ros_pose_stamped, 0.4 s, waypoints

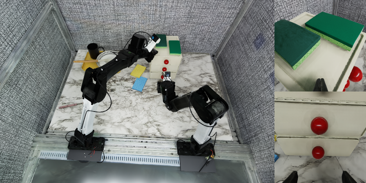R 403 -144 92, 94 0 -35, 1 -100 3, 60. L 513 -72 238, 55 -72 -42, -80 -60 -3, 0. Camera -200 6 900, 54 3 -84, 5 -100 0
right_pose: {position: {x: 0.4035, y: -0.1437, z: 0.0917}, orientation: {x: 0.822, y: 0.013, z: 0.570, w: 0.012}}
right_gripper: {position: 0.0601}
left_pose: {position: {x: 0.5133, y: -0.0722, z: 0.2381}, orientation: {x: 0.749, y: -0.384, z: 0.488, w: 0.230}}
left_gripper: {position: 0.0000}

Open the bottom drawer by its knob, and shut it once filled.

right_pose: {position: {x: 0.4258, y: -0.1384, z: 0.0531}, orientation: {x: 0.810, y: 0.008, z: 0.586, w: -0.001}}
right_gripper: {position: 0.0597}
left_pose: {position: {x: 0.5087, y: -0.0731, z: 0.2247}, orientation: {x: 0.758, y: -0.390, z: 0.466, w: 0.236}}
